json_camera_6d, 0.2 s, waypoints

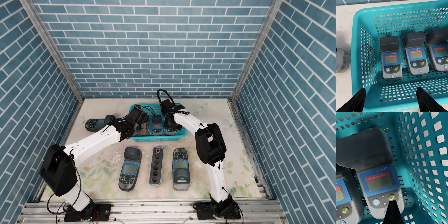R 35 97 992, 4 36 93, 98 19 -12, 0. L -154 80 884, 4 0 100, 100 7 -4, 75. Camera 890, 1 -64 -76
{"right": {"position": [0.035, 0.097, 0.992], "rotation": [0.215, -0.914, 0.344, 0.976, 0.186, -0.116], "gripper": 0.000}, "left": {"position": [-0.154, 0.080, 0.884], "rotation": [0.065, -0.998, 0.002, 0.997, 0.065, -0.042], "gripper": 0.075}}

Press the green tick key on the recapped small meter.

{"right": {"position": [0.034, 0.099, 0.998], "rotation": [0.215, -0.909, 0.356, 0.976, 0.184, -0.118], "gripper": 0.000}, "left": {"position": [-0.154, 0.080, 0.884], "rotation": [0.065, -0.998, 0.002, 0.997, 0.065, -0.042], "gripper": 0.076}}
